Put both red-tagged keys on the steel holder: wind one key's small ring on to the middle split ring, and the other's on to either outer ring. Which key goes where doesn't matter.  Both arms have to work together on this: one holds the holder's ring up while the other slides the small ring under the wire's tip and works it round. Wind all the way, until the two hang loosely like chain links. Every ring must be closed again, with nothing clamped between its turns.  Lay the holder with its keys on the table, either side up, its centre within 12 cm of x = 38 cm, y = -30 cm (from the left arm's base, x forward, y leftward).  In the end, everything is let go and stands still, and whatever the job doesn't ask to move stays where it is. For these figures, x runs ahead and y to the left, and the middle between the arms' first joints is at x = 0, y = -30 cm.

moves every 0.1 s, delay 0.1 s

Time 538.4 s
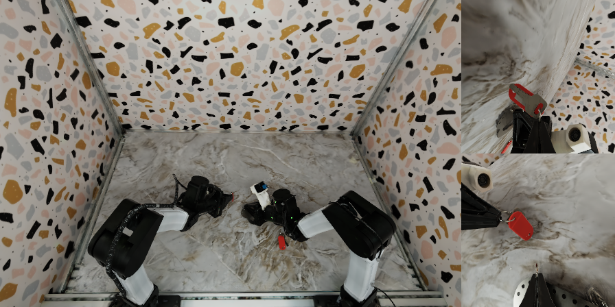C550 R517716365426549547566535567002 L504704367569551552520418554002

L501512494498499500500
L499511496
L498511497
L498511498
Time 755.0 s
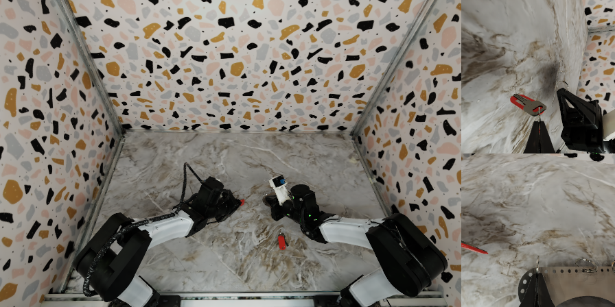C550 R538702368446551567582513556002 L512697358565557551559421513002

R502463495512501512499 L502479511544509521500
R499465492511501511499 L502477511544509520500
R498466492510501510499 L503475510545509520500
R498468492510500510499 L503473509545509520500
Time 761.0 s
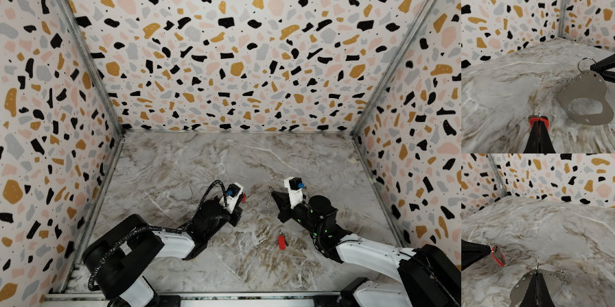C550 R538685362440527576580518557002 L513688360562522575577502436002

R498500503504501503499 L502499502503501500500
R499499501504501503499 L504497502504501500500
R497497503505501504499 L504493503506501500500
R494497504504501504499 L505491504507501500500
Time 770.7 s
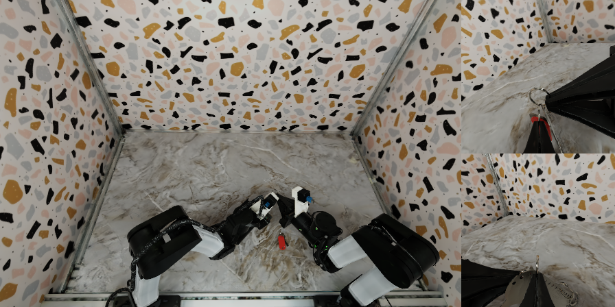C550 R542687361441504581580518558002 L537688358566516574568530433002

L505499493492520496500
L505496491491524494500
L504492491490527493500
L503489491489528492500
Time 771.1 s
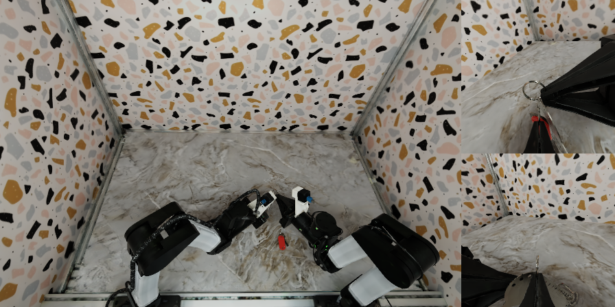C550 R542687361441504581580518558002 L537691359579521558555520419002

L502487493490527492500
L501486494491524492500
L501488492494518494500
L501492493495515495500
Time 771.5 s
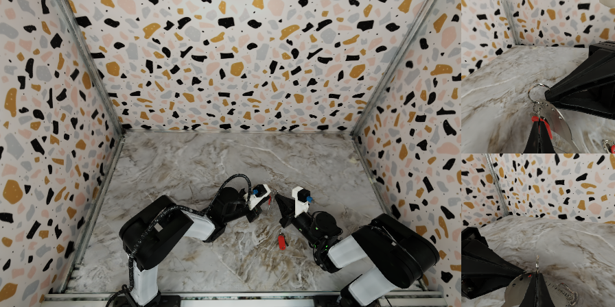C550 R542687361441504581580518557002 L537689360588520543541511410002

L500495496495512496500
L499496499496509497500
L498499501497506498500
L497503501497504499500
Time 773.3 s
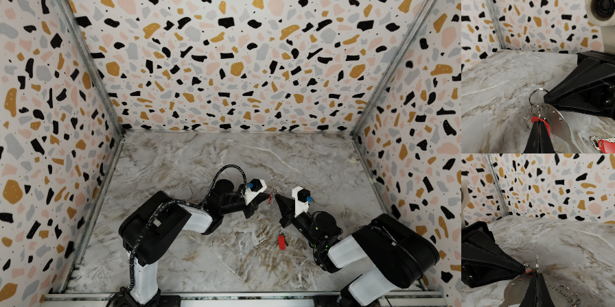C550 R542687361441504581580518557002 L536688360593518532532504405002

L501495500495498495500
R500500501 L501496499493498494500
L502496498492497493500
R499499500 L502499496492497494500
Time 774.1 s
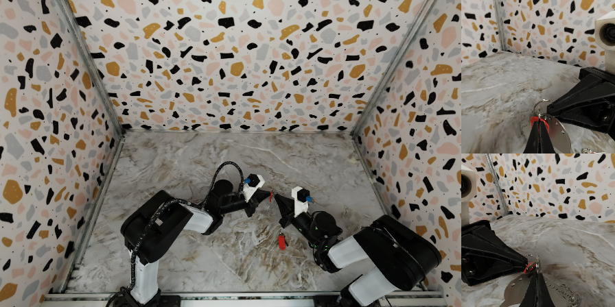C550 R542687361441505581580518557002 L537685361593512534535491407002

L500507495
L499507495
L499507495
L499506496
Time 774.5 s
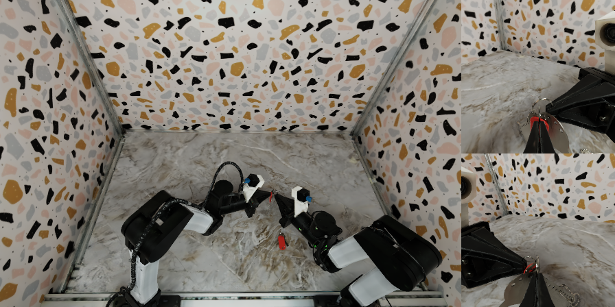C550 R542687361441505581580518557002 L537686360593513533535489407002

L499503498
hold
hold
hold
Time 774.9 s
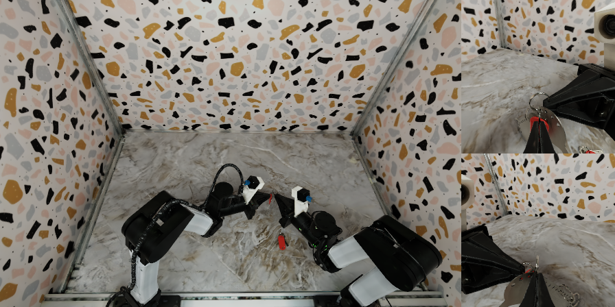C550 R542687361442505581580518557002 L537687359593513534536489407002

hold
L501500499
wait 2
L501501499
L501501498
L501502498
L501502498
L501502498
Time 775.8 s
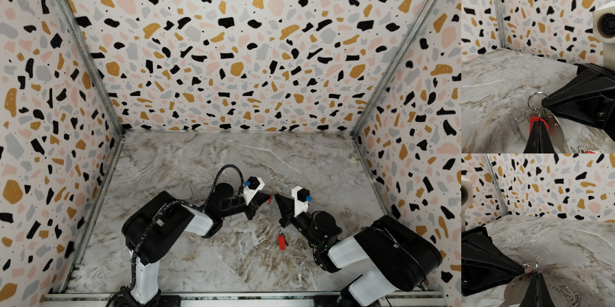C550 R542687361442505581580518557002 L537687359593513534536489407002

L501502498
L501502499
L502502499
L502502499
L501501499
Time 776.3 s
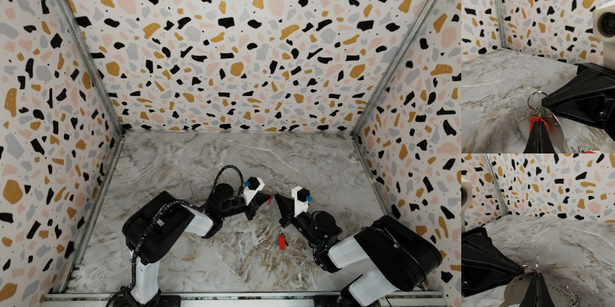C550 R542687361442505581580518557002 L537688359593513535536489407002

L501500499
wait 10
L502500500
L502500500
L503500501
L503499501
L503498502
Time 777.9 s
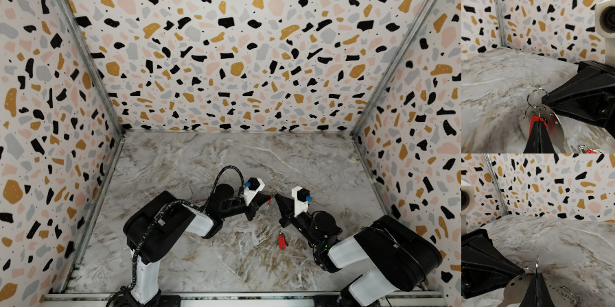C550 R542687361442505581580518557002 L537688359593514535536489407002

L503497501
L503497501
L502497501
L502497501
L502497501
L502497501
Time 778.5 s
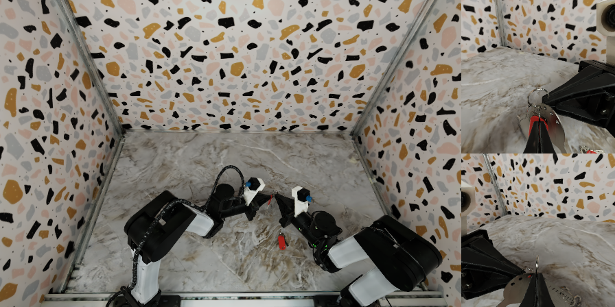C550 R542687361442505582581518556002 L538688359593514534536489407002

L501497500
L501498500
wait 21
L499499500
L499499501
L498499502
L498499502
L497499503
L496499504
L496499504
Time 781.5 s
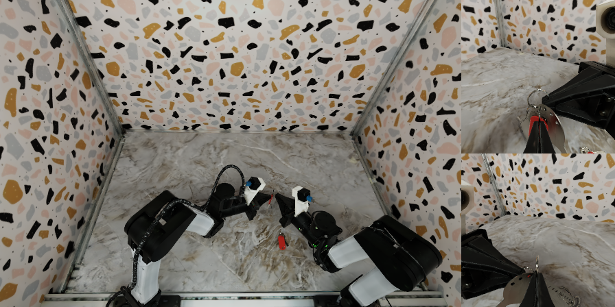C550 R542687361443505582581518556002 L538688359593513534535489407002

L496499504
L496498505
L496498505
L496498506
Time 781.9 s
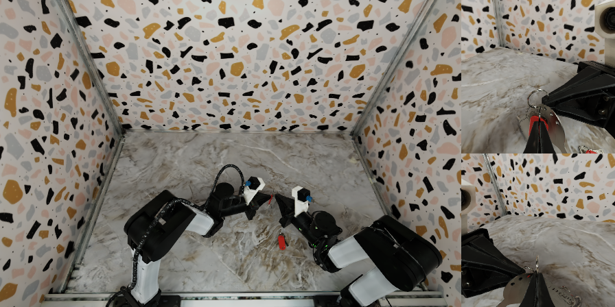C550 R542687361442505581581518556002 L537688359594514533534488407002

L497498505
L497498505
L497498506501497500500
L497498506501497500500
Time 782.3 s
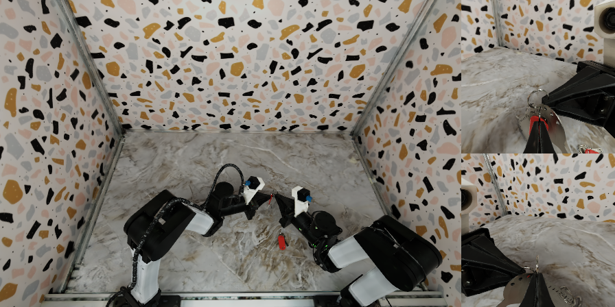C550 R542687361442505581581518556002 L537688359594514532534488407002

L497498505
L498498505
L498498504
L498498504
L499498503
L499498502
L500498501
L499498501
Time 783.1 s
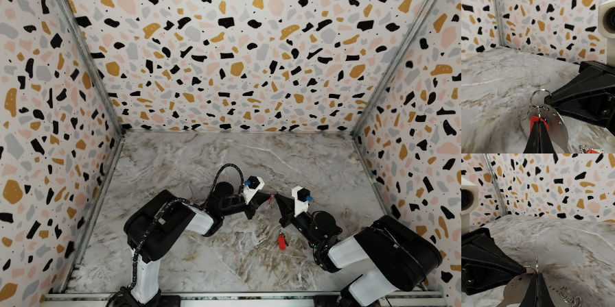C550 R542687361442505581581518556002 L537688360593514533535488407002

L500498500
hold
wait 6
L500502500
R502500501 L499506500
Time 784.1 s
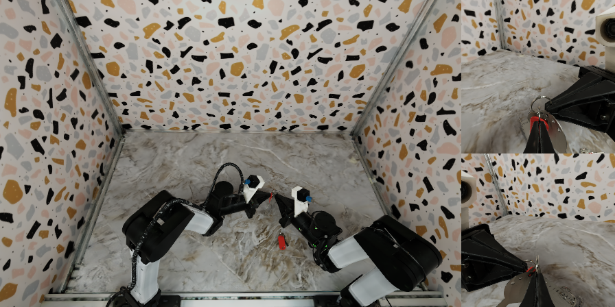C550 R541687360441505580580518558002 L537686360593511534535490407002

R503499502 L499507500
R504499503 L499509498
R504499502 L499509498
R504499502 L498508498
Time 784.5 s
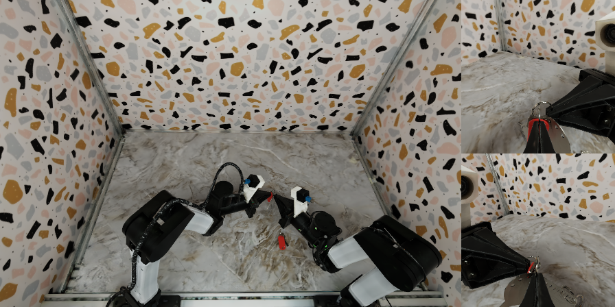C550 R541687360441505580580518558002 L537685360593511534535490407002

R504499502 L497508497
R504499502 L496507496
R503499502 L495507495
R503499502 L494507494
R502499501 L493507494
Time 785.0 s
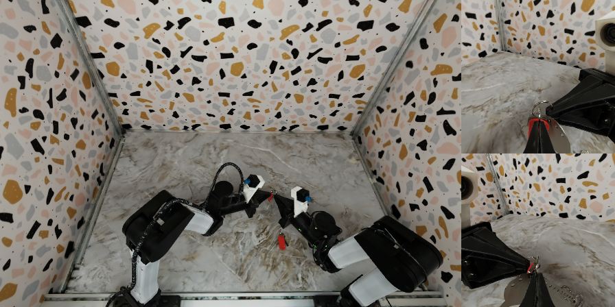C550 R541687360441505580580518557002 L537686360593512534535490407002

R502499501 L494507494
L495507495499500500500
L495506496
L496506496
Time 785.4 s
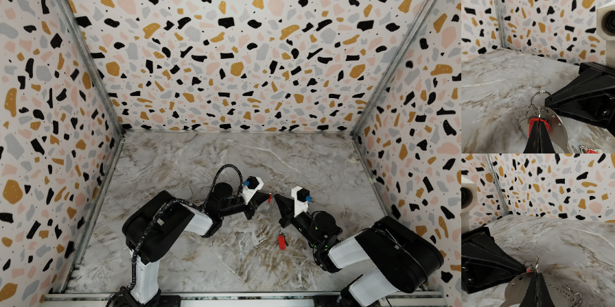C550 R541686360441505581580518557002 L536687359593512534536489407002

L496507496
L497509497
L497510497
L497511497
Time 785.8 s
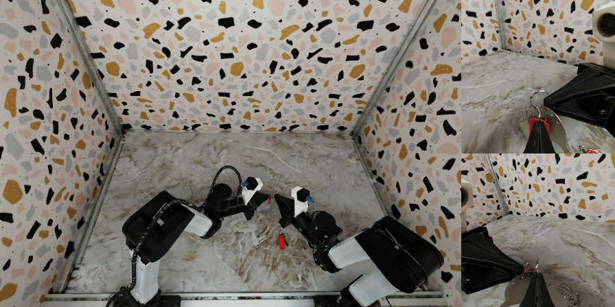C550 R541686360441505581580518557002 L536687359593511534536490407002

L497511497
L497511497
L498511497
L498511497
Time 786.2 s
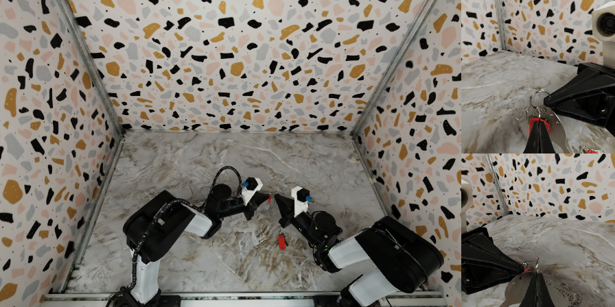C550 R541686360441505581580518557002 L536688359593511534536490407002

L498509497
L499504498
hold
hold
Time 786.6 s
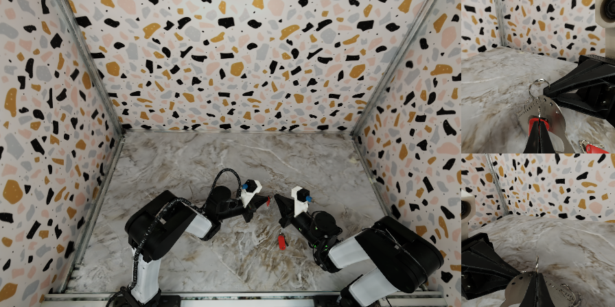C550 R541686360441505581580518557002 L535690358593512534536489407002

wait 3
L500500500499501501500
L500499501
L500498501
L501496502
L502494502
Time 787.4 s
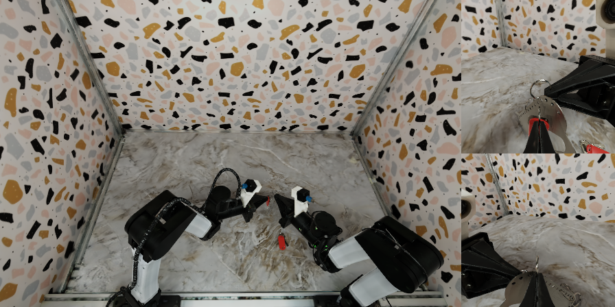C550 R541686360441505581580518557002 L535690359593513534536489407002

L503492502
L503490502
L504487502
L505486501
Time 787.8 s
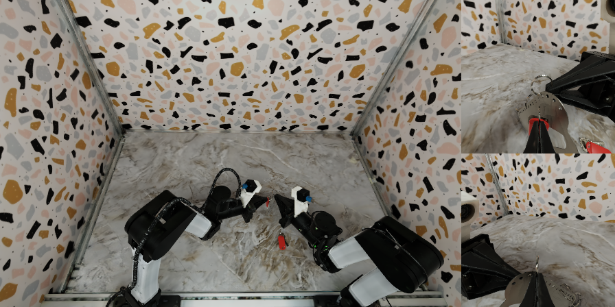C550 R541687360441505581580518557002 L535691358593515534536488408002

L505485501
L506485500
L506484499503500498500
L506484499503500498500
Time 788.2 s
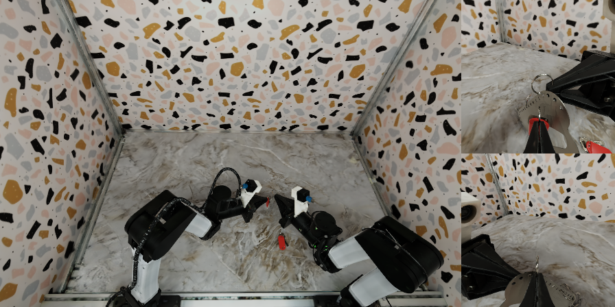C550 R541687360441505581580518557002 L535692359593515534536487408002

L505484500503500498500
L505484499503500498500
L505484500503500498500
L505484500503500498500
L505484500503500498500
L504485500
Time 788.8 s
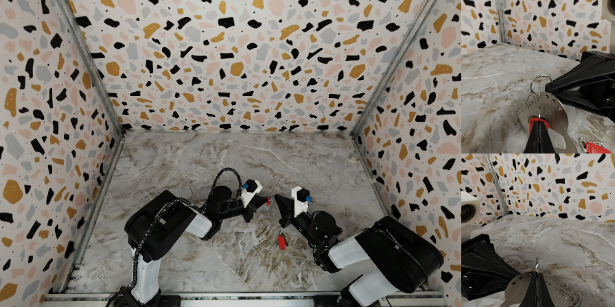C550 R541687360441505581580518557002 L536690358593514534536488407002

L503489501
L501496501
hold
L500503500
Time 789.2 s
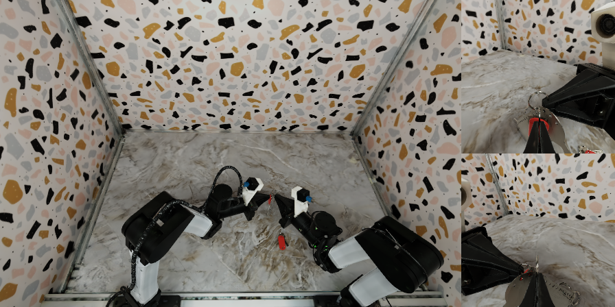C550 R541687360441505581580518557002 L536687359593512535536489407002

L500503500
hold
hold
hold
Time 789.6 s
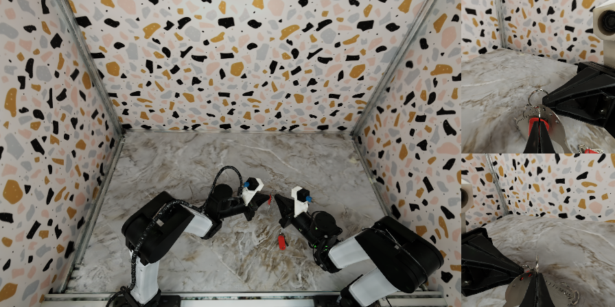C550 R541686360441505581580518557002 L536687359593512535536489407002

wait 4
L501501500
L502501501
L502502501
L502503501
L502504500
L502505500
L502505500
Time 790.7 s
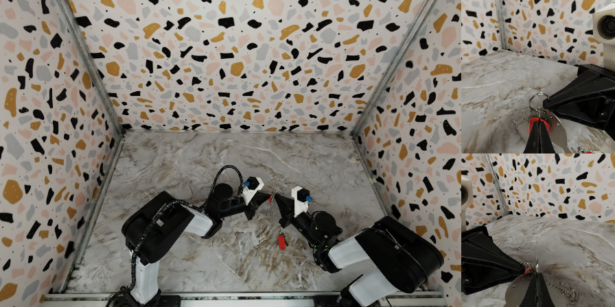C550 R541686360441505581580518557002 L537686359593512535536490407002

L501506500
L501506500
L501505499
L500502500
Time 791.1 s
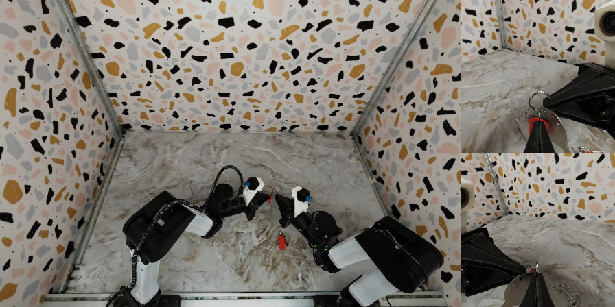C550 R542687361442505581580518557002 L537688359593513535536489407002

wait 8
L500500501
L499500502
L499500503
L499499503
L499499504
L499499503
L499499503
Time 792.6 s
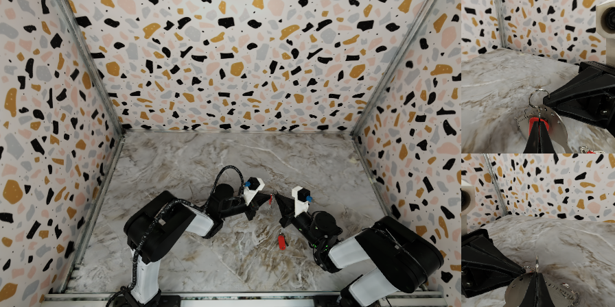C550 R542686361442505581581518556002 L537688359593513535536489407002

L499500503
L499500503
L499500502
L498501502
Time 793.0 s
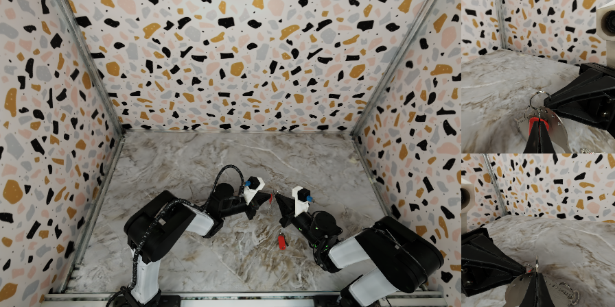C550 R542686361442505581581518556002 L537687360593512535536489407002

L498502501
L498502501
L498502502
L499501501
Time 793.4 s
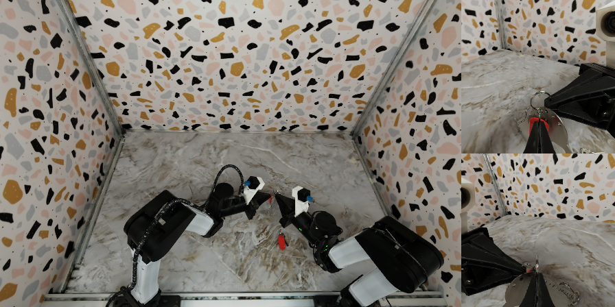C550 R542686361442505581581518556002 L537687360593512534536489407002

hold
hold
hold
hold
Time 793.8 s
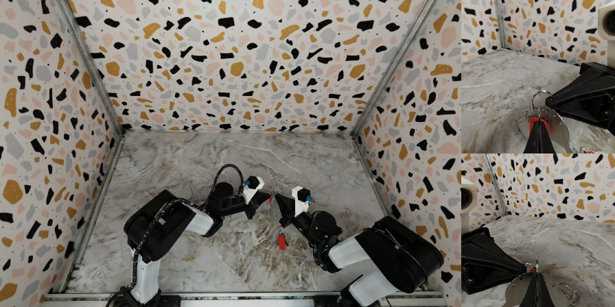C550 R542686361442505581581518556002 L537688360593513534535489407002

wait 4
L500500501
hold
L500499502
L499499503
L499499504
L499500504
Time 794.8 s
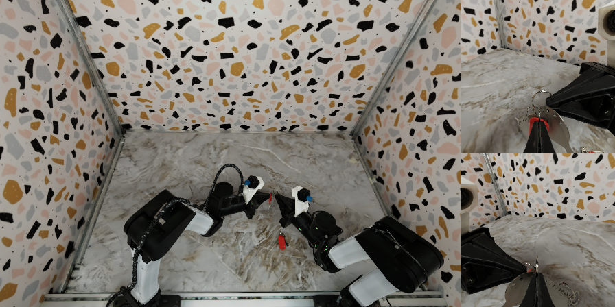C550 R542686361442505581581518556002 L537687360593513533535489407002

L499500504
L499500504
L499500504
L499500504
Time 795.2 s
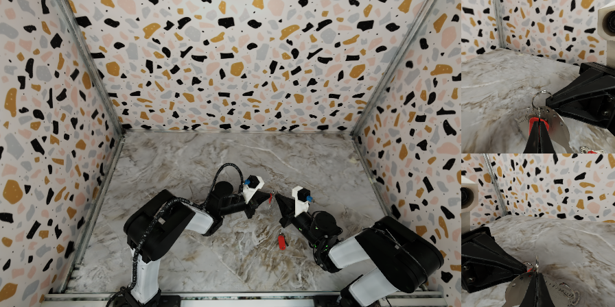C550 R542686361442505581581518556002 L537687360594513533534489407002

L499500504
L499500504
L499500503
L499500503
L499500502
L499500502
L499500502
L499500502
L499500502
L499500502
L499500502
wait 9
R500501500 L499500502
L499500502
L499500502
R501501499 L498500502
L498500502
L498500502
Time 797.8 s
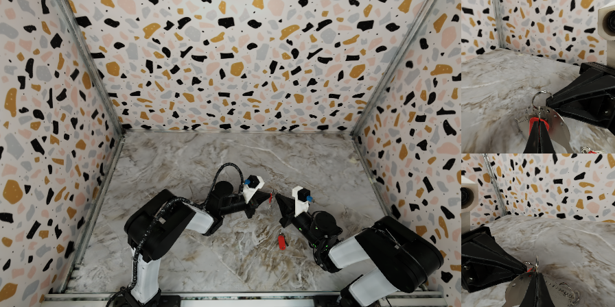C550 R542687361442505581581518556002 L537688360594513533534489407002

L498500502
L498500502
L499500501
hold
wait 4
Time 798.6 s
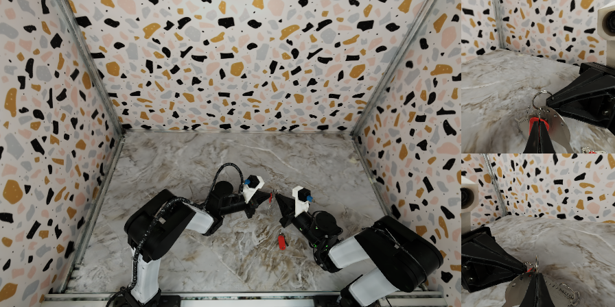C550 R542686361442505581581518556002 L537687360594512533534489407002

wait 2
R500508499496499497505
R500515498493499495500
R500520496488498492500
R501525495483497489500
R501523495480496486500
